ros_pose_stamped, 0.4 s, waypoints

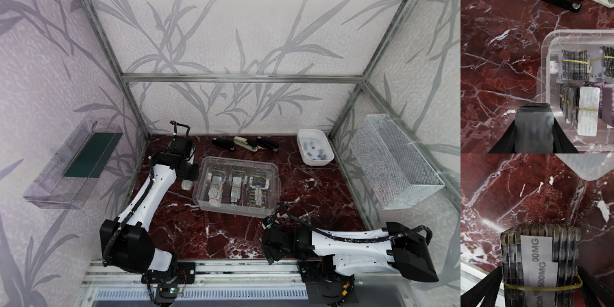R 91 -113 21, 26 15 -95, 50 -87 0, 93. L 337 236 186, 43 -6 -90, -13 -99 0, 37. Camera -120 76 883, 63 -1 -77, -1 -100 1
right_pose: {position: {x: 0.0915, y: -0.1134, z: 0.0207}, orientation: {x: -0.955, y: -0.255, z: -0.145, w: 0.041}}
right_gripper: {position: 0.0930}
left_pose: {position: {x: 0.3371, y: 0.2360, z: 0.1864}, orientation: {x: 0.973, y: -0.066, z: 0.222, w: 0.014}}
left_gripper: {position: 0.0368}

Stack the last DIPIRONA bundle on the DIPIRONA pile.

right_pose: {position: {x: 0.0915, y: -0.1136, z: 0.0203}, orientation: {x: -0.955, y: -0.255, z: -0.144, w: 0.040}}
right_gripper: {position: 0.0329}
left_pose: {position: {x: 0.3372, y: 0.2360, z: 0.1864}, orientation: {x: 0.973, y: -0.066, z: 0.223, w: 0.014}}
left_gripper: {position: 0.0234}
